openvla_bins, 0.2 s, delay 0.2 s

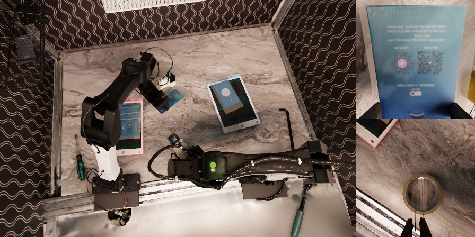R 22 140 761, -29 -5 96, 75 -63 20, 10. L -71 -63 903, 41 48 77, 57 53 -63, 75. Camera 918, -2 -31 -95

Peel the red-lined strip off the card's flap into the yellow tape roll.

127 129 134 128 128 128 11 128 128 128 128 128 128 171
